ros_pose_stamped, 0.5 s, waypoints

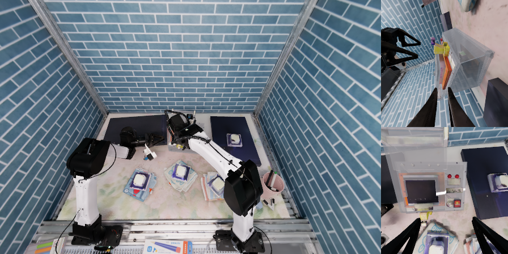R 414 -78 178, 59 -10 -80, -10 -99 5, 93. L 454 84 107, 24 -97 -5, 29 12 -95, 20. Camera -30 -91 800, 64 1 -77, 3 -100 1
right_pose: {position: {x: 0.4142, y: -0.0782, z: 0.1776}, orientation: {x: 0.948, y: -0.042, z: 0.314, w: 0.040}}
right_gripper: {position: 0.0928}
left_pose: {position: {x: 0.4543, y: 0.0841, z: 0.1072}, orientation: {x: 0.029, y: 0.724, z: -0.662, w: 0.191}}
left_gripper: {position: 0.0197}

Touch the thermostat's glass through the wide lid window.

right_pose: {position: {x: 0.4083, y: -0.0791, z: 0.2016}, orientation: {x: 0.941, y: -0.044, z: 0.336, w: 0.018}}
right_gripper: {position: 0.0938}
left_pose: {position: {x: 0.4482, y: 0.1072, z: 0.1486}, orientation: {x: 0.063, y: 0.709, z: -0.666, w: 0.223}}
left_gripper: {position: 0.0606}
